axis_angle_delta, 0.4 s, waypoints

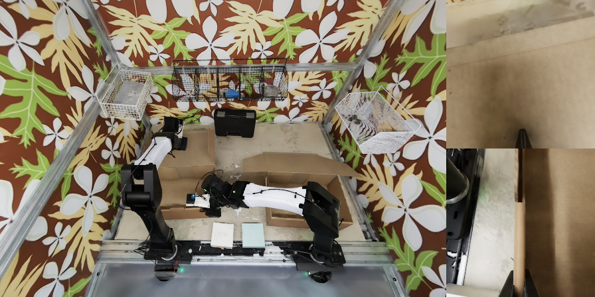R 144 167 112, -4 64 -77, 100 6 -1, 9. L 476 311 133, 54 6 -84, -9 -99 -13, 0. Camera -103 47 878, 59 4 -80, 2 -100 -4

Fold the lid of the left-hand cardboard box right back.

right position: 0.0 0.0 0.0; gripper: 0.6
left position: -5.4 -2.7 -4.5; rotation: -0.44 0.67 0.60 16.2
